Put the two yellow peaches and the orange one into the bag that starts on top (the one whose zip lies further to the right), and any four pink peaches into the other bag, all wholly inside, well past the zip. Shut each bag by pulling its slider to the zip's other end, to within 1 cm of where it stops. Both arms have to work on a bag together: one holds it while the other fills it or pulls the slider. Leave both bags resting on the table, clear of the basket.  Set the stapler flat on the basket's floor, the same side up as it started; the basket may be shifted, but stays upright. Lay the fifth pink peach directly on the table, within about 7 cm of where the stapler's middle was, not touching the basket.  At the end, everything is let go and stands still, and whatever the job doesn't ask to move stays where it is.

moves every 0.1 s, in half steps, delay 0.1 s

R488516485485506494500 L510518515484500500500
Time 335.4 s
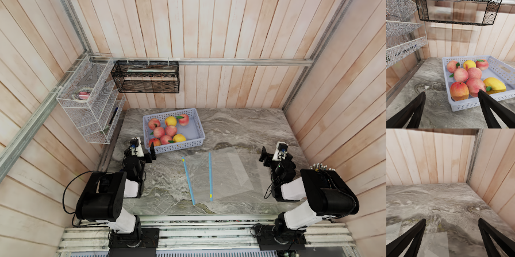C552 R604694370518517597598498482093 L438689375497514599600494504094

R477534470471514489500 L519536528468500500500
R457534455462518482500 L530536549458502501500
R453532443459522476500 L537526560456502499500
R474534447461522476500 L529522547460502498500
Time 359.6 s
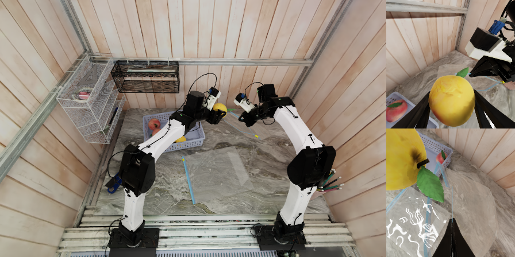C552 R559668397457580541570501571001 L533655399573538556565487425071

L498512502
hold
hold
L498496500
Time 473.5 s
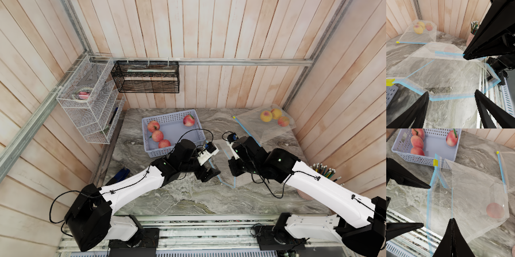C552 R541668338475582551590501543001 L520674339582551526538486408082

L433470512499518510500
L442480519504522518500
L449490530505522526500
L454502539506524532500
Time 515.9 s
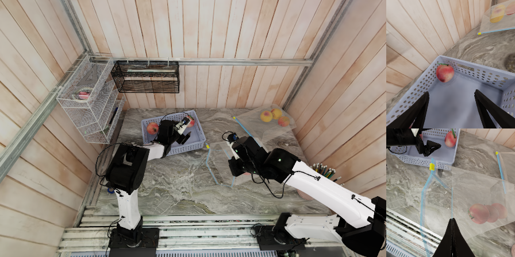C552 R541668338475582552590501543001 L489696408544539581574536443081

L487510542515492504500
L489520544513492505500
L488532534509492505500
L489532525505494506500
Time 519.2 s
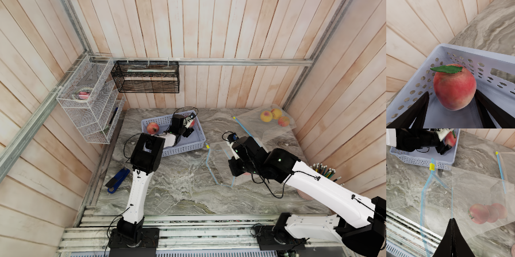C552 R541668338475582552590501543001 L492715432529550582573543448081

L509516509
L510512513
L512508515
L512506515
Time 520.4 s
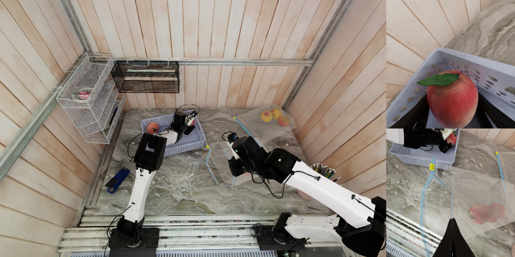C552 R541668338475582552590501543001 L494717436528551581573543447072

L504502500500500502491
L504502500500500500495
L502502500500500500495
L502502500500500500495
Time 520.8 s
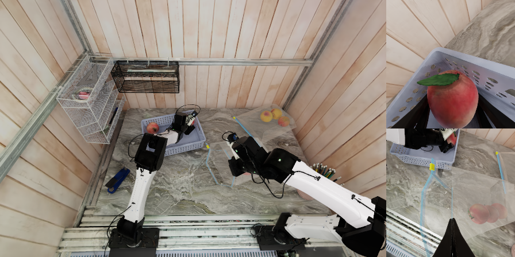C552 R541668338475582552590501543001 L494717436527551582573544448072

L502500498500500500506
hold
hold
hold
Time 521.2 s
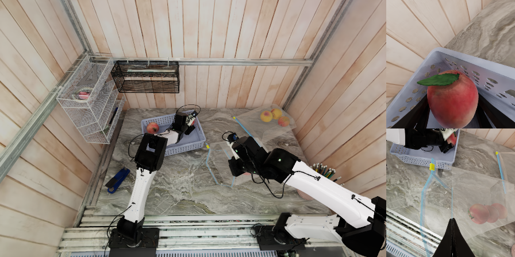C552 R541668338475582552590501543001 L494717436527551582573544448072

hold
L502458502515500494500
L503414506531500488500
L504374485544502483500
L507332469554502478500
L509336477548502481500
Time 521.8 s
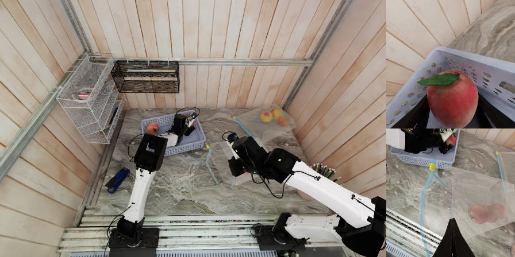C552 R541668338475582552590501543001 L493715432528544585574546452072

L512348499542502483500
L510372483526506483500
L506402449508512485500
L508414427498516484500
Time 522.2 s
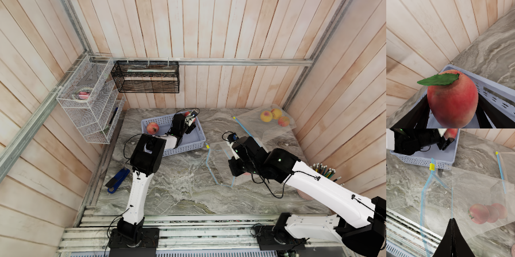C552 R541668338475582552590501543001 L495703429532533589575547455072

L513408420494520483500
L517410416490522481500
L516424408484524482500
L514444426486518485500
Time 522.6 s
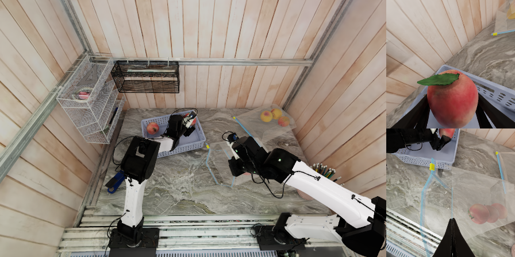C552 R541668338475582552590501543001 L497693417542535583574540446072

L514450424484518486500
L511452418482520486500
L509448404480522486500
L508444425487518487500
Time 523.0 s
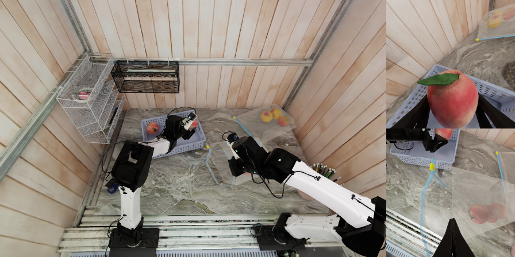C552 R541668338475582552590501543001 L498690406551541576571531436072

L510440424488518485500
L511448416484520486500
L509452400478522486500
L509456418485518488500
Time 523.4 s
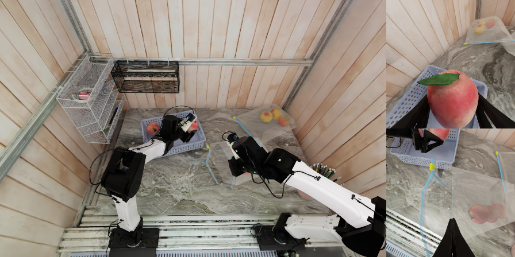C552 R541668338475582552590501543001 L499683396559543569567523429072

L509450418485518488500
L508454413482518486500
L509454400478520486500
L507458417485518488500
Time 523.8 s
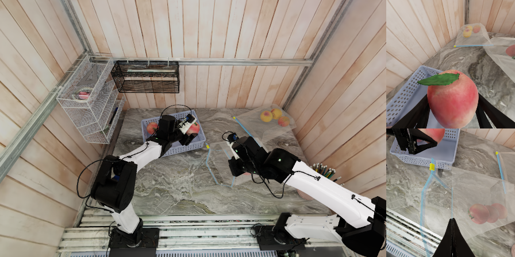C552 R541668338475582552590501543001 L501677386566544561562514423072

L513456416485518488500
L514460412482518486500
L517458399478520486500
L525450397478522484500
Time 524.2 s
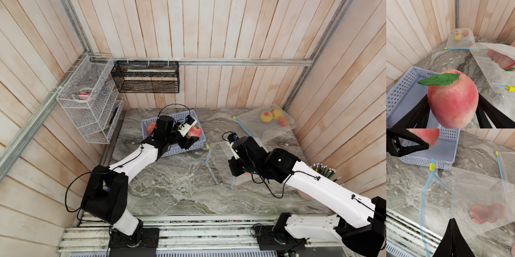C552 R541668338475582552590501543001 L503671376572545553556506418072

L531448398480522482500
L535454401478522484500
L536458409480520484500
L531462420482518486500
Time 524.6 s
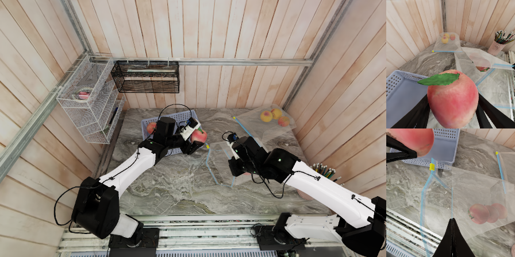C552 R541668338475582552590501543001 L509665363580544541548496412072

L525462433487516487500
L520462443491512489500
L515462452493510491500
L511460458495508491500
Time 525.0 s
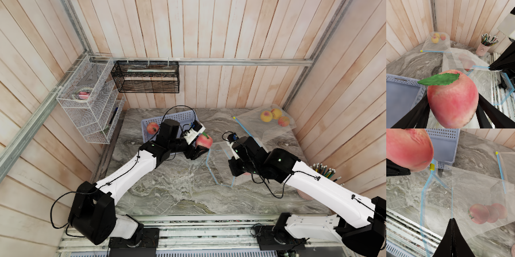C552 R541668338475582552590501543001 L514663355584544533542488410072

L505462469499506490500
L508454467503508490500
L516448462505510489500
L514450466505510489500
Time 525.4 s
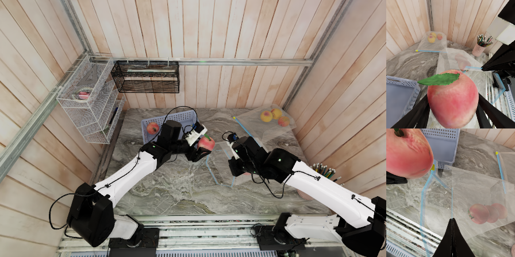C552 R541668338475582552590501543001 L516662352585543530539486409072

L507454475505508491500
L498458486505504491500
L495462489505502491500
L495464489505502491500
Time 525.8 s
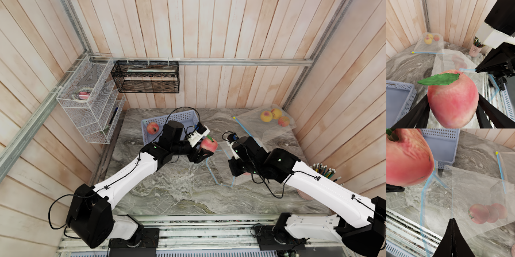C552 R541668338475582552590501543001 L518661351586543528537486408072

L495464489505502491500
L495468489505502493500
L497480492
L500492498
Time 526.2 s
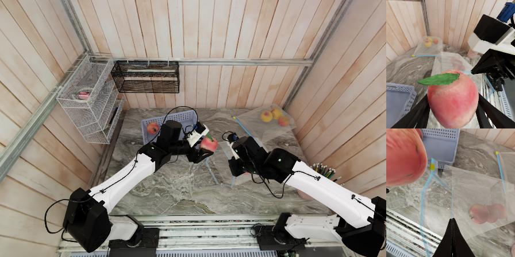C552 R541668338475582552590501543001 L517656349588539528536487408072

hold
hold
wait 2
L525510487500494502500
L547520471502488504500
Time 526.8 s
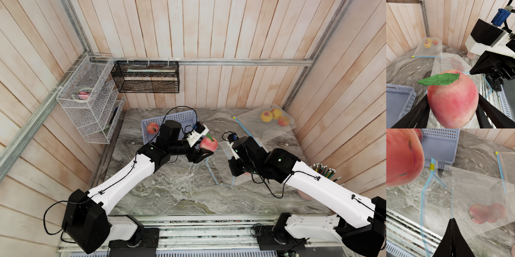C552 R541668338475582552590501543001 L517656348588539528536486408072

L545520473502488504500
L539532471502490502500
L532540476504490500500
L524536481504492500500
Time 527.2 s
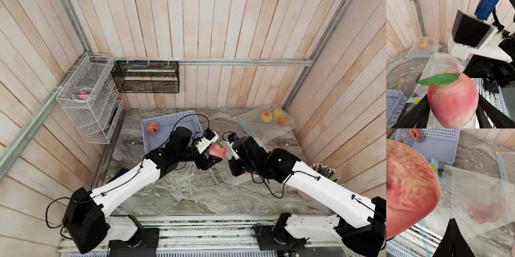C552 R541668338475582552590501543001 L526659341587540529536487408072

L520552482506496499500
L512562497508496497500
L510582503504494502500
L514584502501494506500
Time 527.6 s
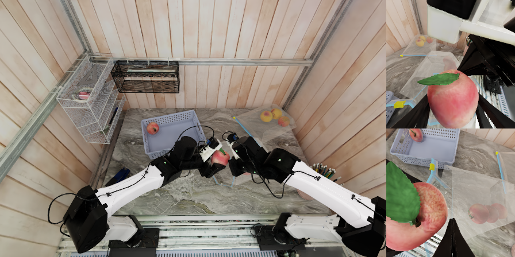C552 R541668338475582552590501543001 L529668337587540528535488407072

L517572504499494506500
L511550507500494504500
L511542509501496506500
L515540508499496506500
